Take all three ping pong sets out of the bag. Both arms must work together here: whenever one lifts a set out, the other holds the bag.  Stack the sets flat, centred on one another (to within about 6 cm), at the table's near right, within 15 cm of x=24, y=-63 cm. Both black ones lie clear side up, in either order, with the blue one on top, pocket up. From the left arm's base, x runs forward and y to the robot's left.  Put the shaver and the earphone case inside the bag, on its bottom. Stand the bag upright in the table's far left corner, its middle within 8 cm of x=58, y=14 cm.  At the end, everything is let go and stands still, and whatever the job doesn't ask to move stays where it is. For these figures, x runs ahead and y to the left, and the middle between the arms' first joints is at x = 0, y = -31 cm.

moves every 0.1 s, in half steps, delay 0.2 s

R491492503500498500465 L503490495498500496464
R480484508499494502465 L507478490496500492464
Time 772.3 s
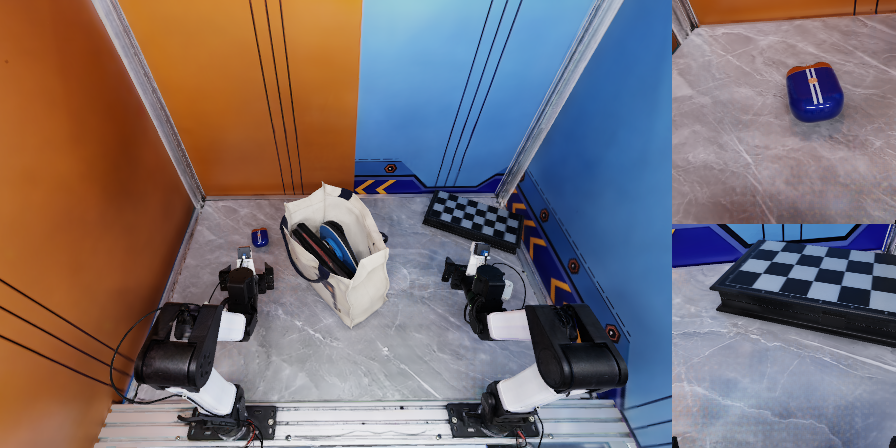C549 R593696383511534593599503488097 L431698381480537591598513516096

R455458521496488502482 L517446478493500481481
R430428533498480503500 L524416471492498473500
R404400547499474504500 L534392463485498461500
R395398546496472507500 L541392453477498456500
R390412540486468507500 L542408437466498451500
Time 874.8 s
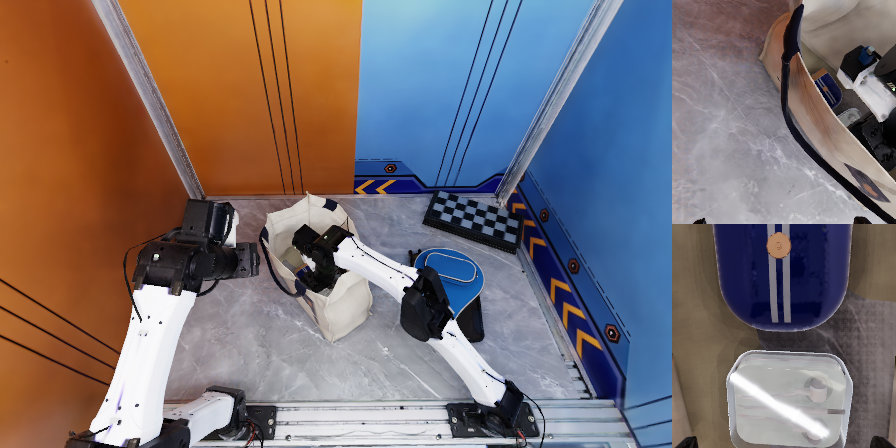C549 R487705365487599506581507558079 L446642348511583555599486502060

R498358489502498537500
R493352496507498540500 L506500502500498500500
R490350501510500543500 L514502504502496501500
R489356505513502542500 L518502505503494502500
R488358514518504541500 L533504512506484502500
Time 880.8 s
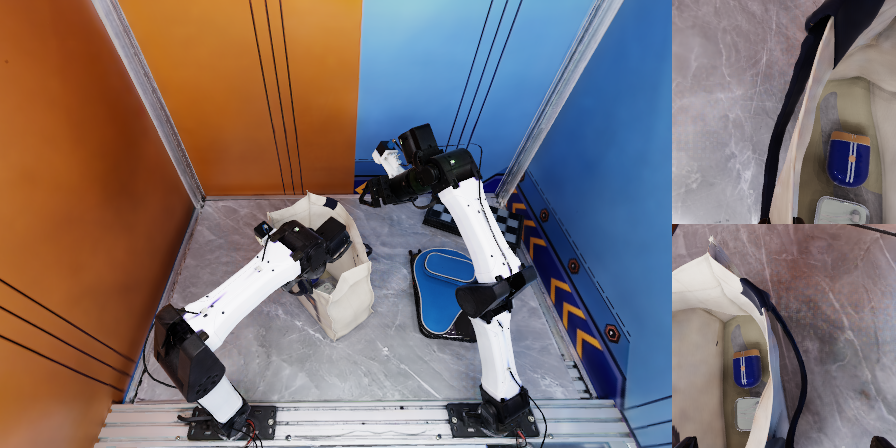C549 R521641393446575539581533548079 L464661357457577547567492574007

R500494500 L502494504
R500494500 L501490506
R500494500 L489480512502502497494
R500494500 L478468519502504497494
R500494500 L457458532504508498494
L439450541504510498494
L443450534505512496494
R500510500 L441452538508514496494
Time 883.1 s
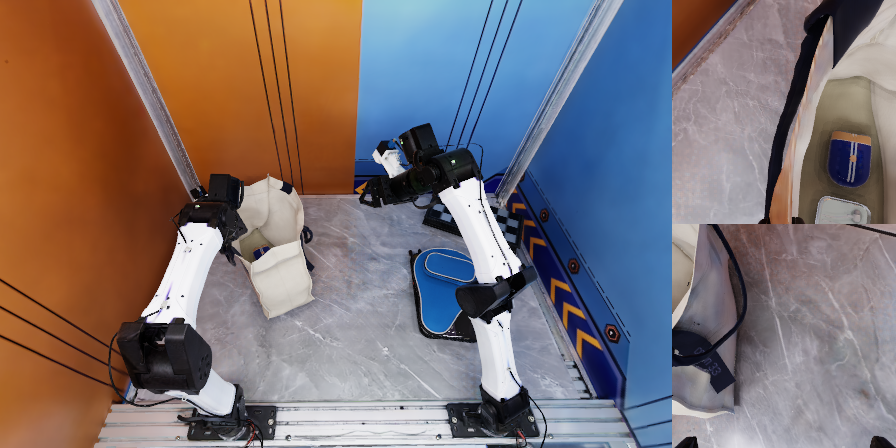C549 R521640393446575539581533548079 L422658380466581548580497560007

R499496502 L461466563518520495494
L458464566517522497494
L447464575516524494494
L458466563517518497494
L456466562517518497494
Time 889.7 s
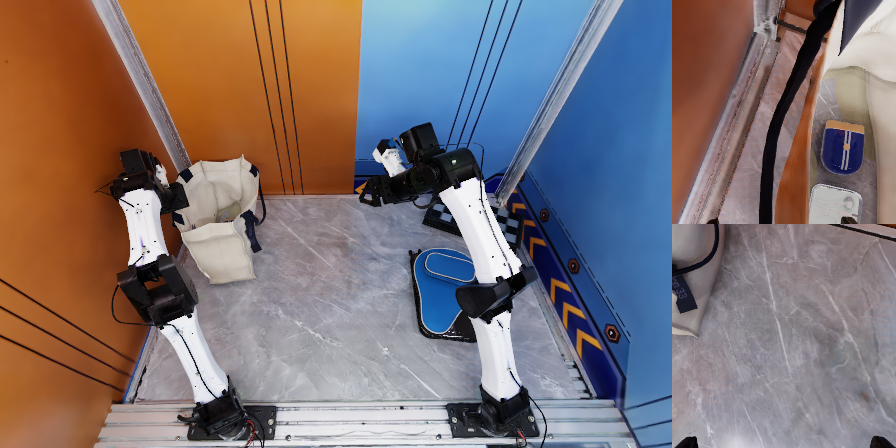C549 R521640393446574540581533549079 L381660411488580559594489533050

L516436458
L512472467
L508484477
L506480484
L503476488
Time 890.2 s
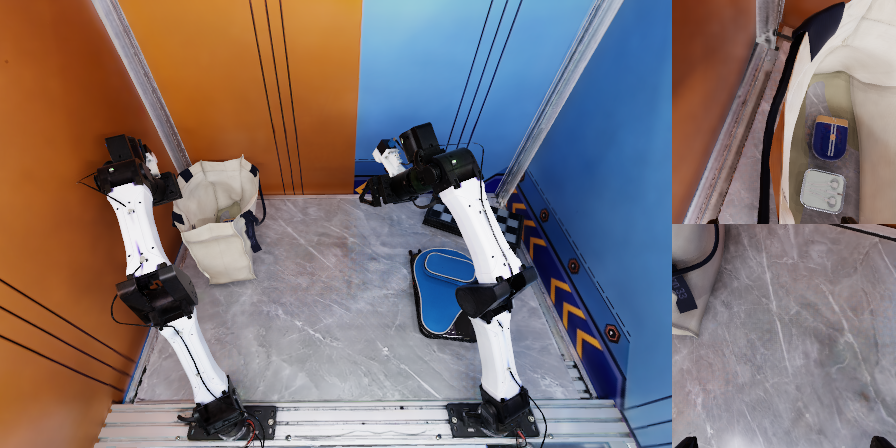C549 R521640393446574540581533549079 L384647405487578561594490533050

L504474491
L502476494
L502482497
L501488498
L502494501
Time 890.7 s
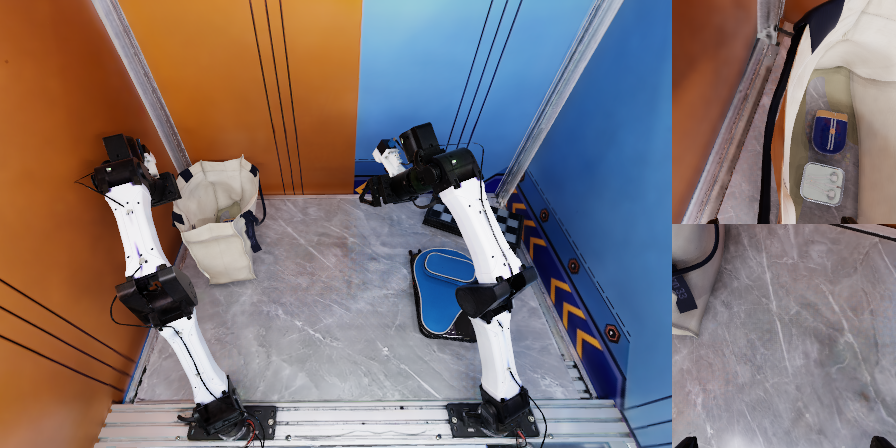C549 R521640393446574540581533549079 L384646403487579560594489534050

hold
hold
hold
hold
hold
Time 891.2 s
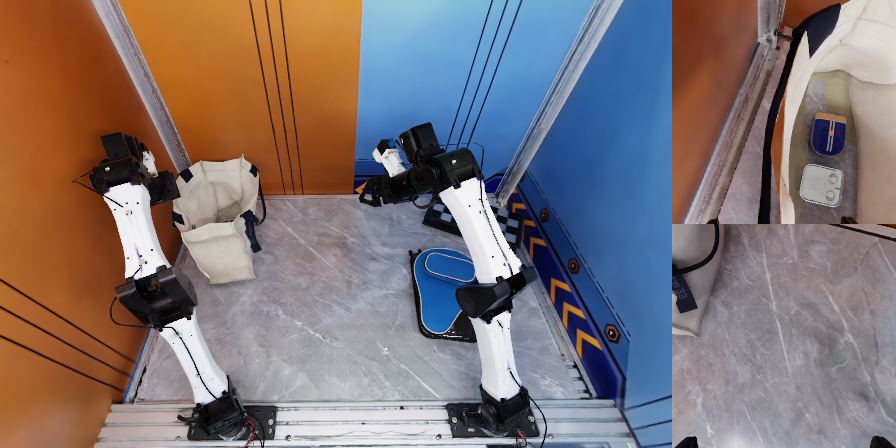C549 R521640393446574540581533549079 L384644403487578561594490534050

hold
hold
hold
hold
hold
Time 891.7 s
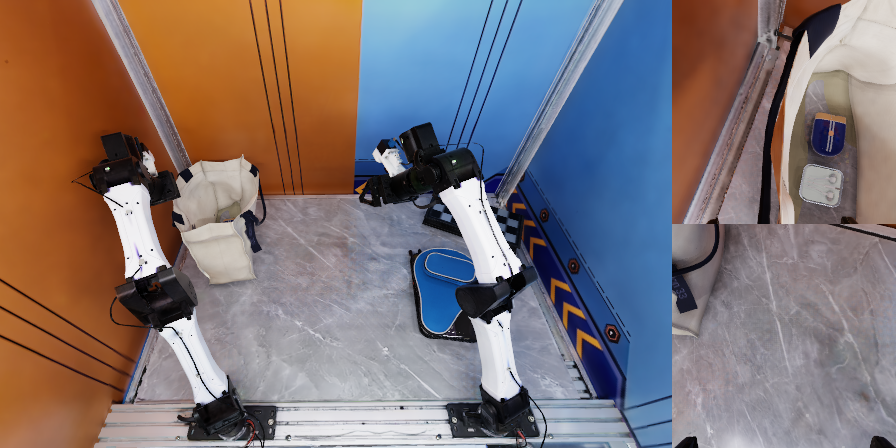C549 R521640393446574540581533549079 L384644403487578561593489534050

hold
hold
hold
hold
hold
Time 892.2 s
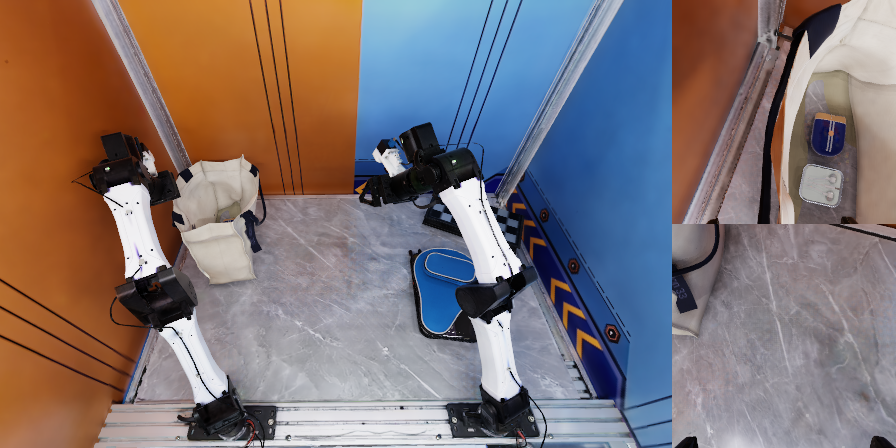C549 R521640393446574540581533549079 L384644403487578561593489534050

done
